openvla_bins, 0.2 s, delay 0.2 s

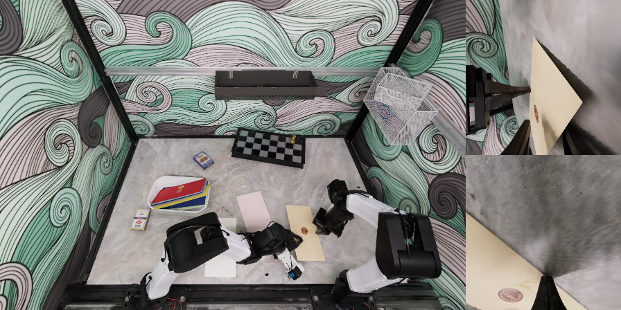R 331 296 890, -21 65 73, 78 56 -28, 0. L 234 322 849, 82 13 56, -48 68 55, 35. Camera 884, 0 -65 -76

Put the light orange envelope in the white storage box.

128 127 126 126 128 129 0 130 124 121 137 128 131 43
